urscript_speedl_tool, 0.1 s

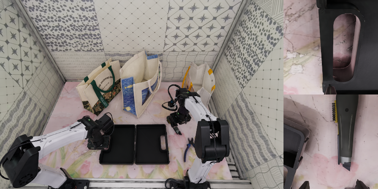R 196 792 421, -10 99 -3, 92 10 37, 55. L -227 822 296, 0 100 -1, 100 0 -2, 0. Camera 885, -1 77 63, 100 1 0

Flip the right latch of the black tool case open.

speedl(in_tool([0.021, 0.017, -0.006, -0.11, -0.02, -0.03]), a=5) # right
rq_move(105) # right
speedl(in_tool([0.000, 0.000, 0.000, 0.00, 0.00, 0.00]), a=5) # left
rq_move(255) # left
